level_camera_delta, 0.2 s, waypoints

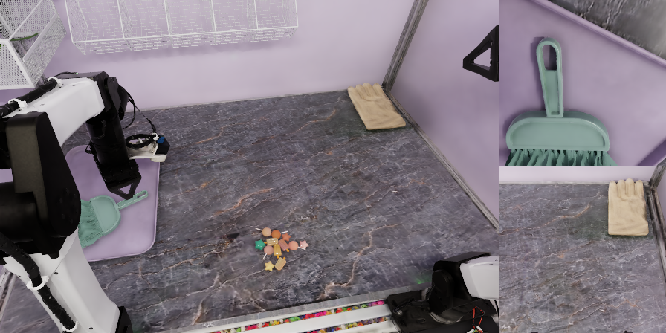R 339 214 391, -12 64 76, 99 0 16, 47. L -287 518 404, -11 99 -5, 57 2 -82, 60. Camera 628, 0 75 66, 100 0 0

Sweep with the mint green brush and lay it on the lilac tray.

R500500500500500500501 L502499497499500500501
